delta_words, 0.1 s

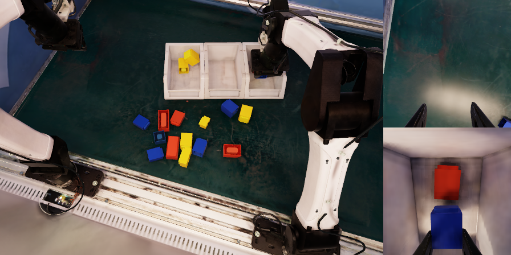R 214 648 502, 1 98 20, 100 0 0, 31. L -331 545 518, 2 94 33, 100 -1 -3, 53. Camera 699, -1 90 44, 100 1 0

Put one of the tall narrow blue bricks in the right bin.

R right 1 down 12 near 10 tipnear 3 open 15 L right 0 tipaway 0 close 1
